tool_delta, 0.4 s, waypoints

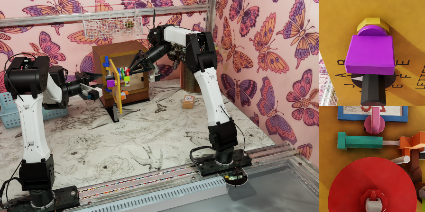R -121 484 1120, -82 48 -31, 37 2 -93, 23. L -245 505 1064, 81 -1 59, 0 100 1, 42. Camera 715, 0 51 86, 100 0 0

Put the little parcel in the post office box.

R498500499501499499500 L500499500500501500500
